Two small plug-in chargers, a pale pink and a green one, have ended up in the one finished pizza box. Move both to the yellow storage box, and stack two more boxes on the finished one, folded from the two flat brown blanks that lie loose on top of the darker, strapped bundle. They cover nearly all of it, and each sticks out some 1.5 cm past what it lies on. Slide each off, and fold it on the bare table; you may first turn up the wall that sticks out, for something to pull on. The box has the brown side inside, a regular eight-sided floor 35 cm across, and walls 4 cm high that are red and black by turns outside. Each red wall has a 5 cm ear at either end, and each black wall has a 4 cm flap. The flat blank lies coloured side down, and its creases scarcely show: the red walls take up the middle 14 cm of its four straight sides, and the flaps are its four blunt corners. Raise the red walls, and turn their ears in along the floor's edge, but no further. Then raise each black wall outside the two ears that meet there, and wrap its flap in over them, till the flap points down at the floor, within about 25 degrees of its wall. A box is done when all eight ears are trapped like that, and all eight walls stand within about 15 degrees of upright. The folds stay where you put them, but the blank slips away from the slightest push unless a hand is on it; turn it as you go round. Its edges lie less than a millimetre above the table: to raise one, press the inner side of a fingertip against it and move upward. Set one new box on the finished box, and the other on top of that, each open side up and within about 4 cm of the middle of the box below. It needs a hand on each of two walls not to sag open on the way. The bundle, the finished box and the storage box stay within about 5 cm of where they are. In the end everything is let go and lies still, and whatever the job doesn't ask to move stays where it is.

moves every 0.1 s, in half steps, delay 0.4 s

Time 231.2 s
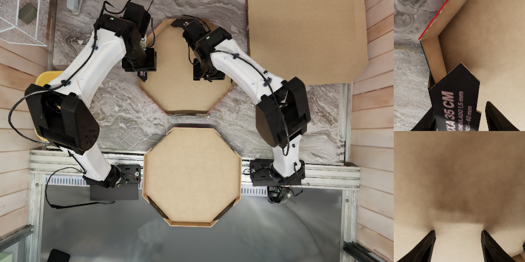C589 R509681307511599499599489507059 L453676311498600501600502499057

R492524500
R492524500
R492524500 L496498498
R492524500 L498496498
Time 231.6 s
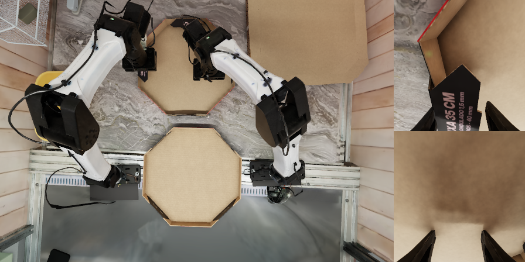C589 R509681307511599499599489507059 L454676312498600502600502499057

R492524500 L498496498
R492524500 L500450500
R492524500 L500402502
R492524500 L500404504
R492524500 L496430500
R492524500 L461468484494500502495
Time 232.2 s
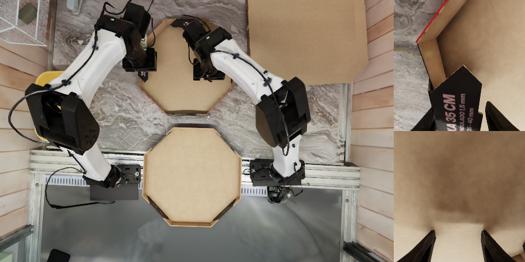C589 R509681307511599499599489507059 L453676311498600501600502499057

R492524500 L431484483492500502495
R492524500 L439486491
R492524500 L464504494
R492524500 L502522498
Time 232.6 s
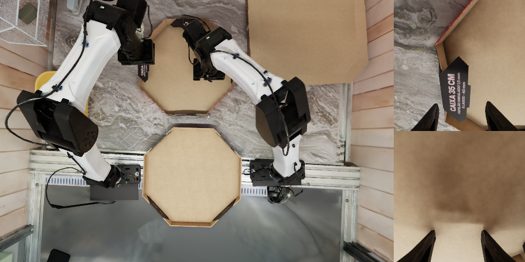C589 R509681307511599499599489507059 L454665313499600503600502499055

R492524500 L516546497
R492524500 L516554503
R492524500 L508552508
R492524500 L507548512504498500492
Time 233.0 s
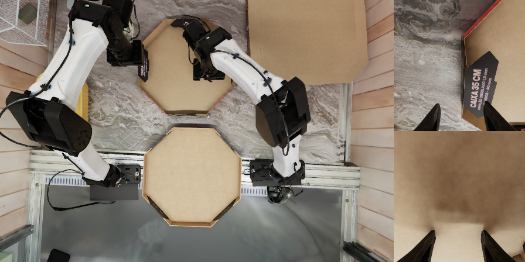C589 R509681307511599499599489507059 L446667312498600499600502500053

R492524500 L507544512504498500492
R492524500 L507544510502498500495
R492524500 L504538506
R492524500 L508536506498498502488
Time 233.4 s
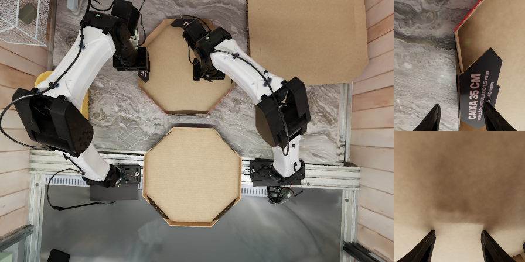C589 R509681307511599499599489507059 L448673311498600500600502498049

R492524500 L510534503498498502489
R492524500 L508530502498498502493
R492524500 L504526500498498502492
R492524500 L500520500496496502492
